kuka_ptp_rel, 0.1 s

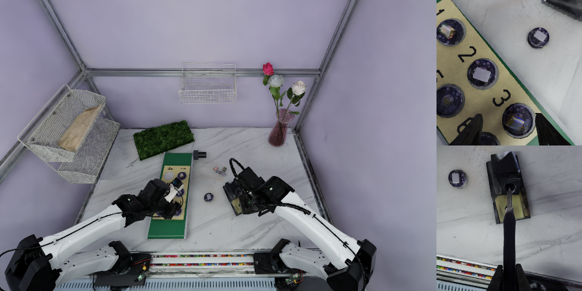R joints 41 62 61 -73 8 28, 171 -185 176, 28 6 -96, 20 -98 0, 13. L joints -40 62 37 -31 0 0, 212 123 102, 42 -36 -83, -65 -76 0, 57. Camera -126 -59 897, 63 -1 -77, -1 -100 0

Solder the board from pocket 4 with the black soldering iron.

R: PTP_REL {A1 1.43, A2 -0.43, A3 1.60, A4 -2.24, A5 0.36, A6 1.17}
R: GRIP(0.0)
L: GRIP(58.1)
